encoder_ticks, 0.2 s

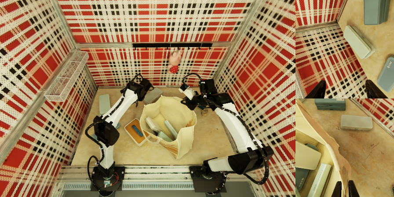R joints 13 82 89 -57 -21 -30, 344 -164 293, 50 48 -72, 75 -66 8, 9. L joints -32 112 119 -85 -54 20, 405 215 281, 52 62 -58, -45 -38 -81, 54. Camera -118 57 886, 63 0 -77, 0 -100 -1
2198,2975,3055,1398,1815,1707,9,1681,3323,3399,1084,1433,2270,54

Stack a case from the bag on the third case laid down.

2198,2975,3055,1398,1815,1707,0,1620,3239,3371,1087,1505,2411,52
